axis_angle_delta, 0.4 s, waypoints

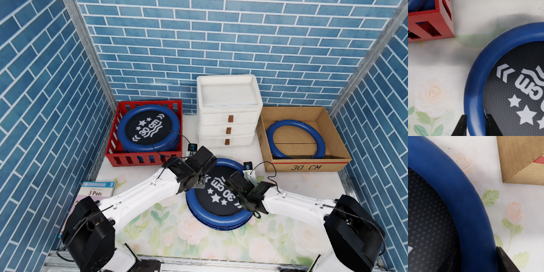R 302 -125 76, 60 -26 -76, 0 -95 32, 35. L 296 120 154, 47 1 -88, 0 -100 -1, 16. Camera -76 72 885, 62 1 -79, 5 -100 3

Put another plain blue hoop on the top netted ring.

right position: 0.1 -0.3 -1.2; rotation: 0.30 0.92 0.27 0.9; gripper: 5.0
left position: -0.5 -0.1 -1.9; rotation: -0.08 0.99 -0.07 11.0; gripper: 1.6
